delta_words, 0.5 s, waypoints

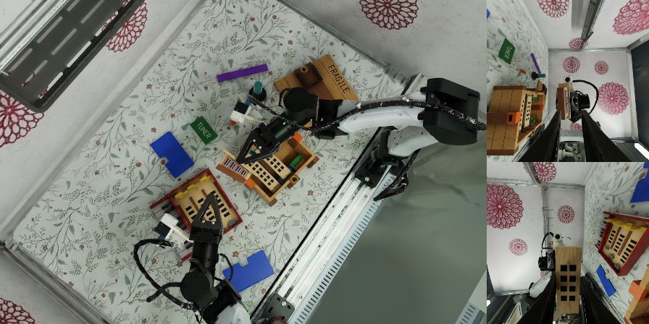R -1 763 152, -78 12 -61, 9 99 9, 31. L -73 747 51, 11 -1 99, 1 -100 -1, 29. Camera 985, 0 98 19, 100 0 0

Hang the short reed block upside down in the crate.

R right 54 down 26 away 30 tipaway 29 cw 3 tipright 24 close 10 L right 1 near 3 cw 1 open 1
